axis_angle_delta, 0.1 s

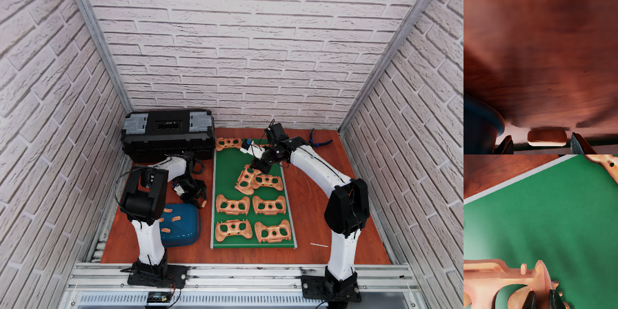R 411 -15 148, 20 51 -84, 94 -35 1, 12. L 286 194 21, -19 -40 -90, 93 -37 -3, 44. Camera -110 72 900, 60 1 -80, 6 -100 4

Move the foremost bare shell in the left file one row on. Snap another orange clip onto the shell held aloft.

right position: 0.0 0.0 0.0; rotation: -0.27 -0.93 -0.26 0.1; gripper: 0.0
left position: 0.3 -0.4 -0.5; rotation: -0.20 -0.84 -0.50 0.8
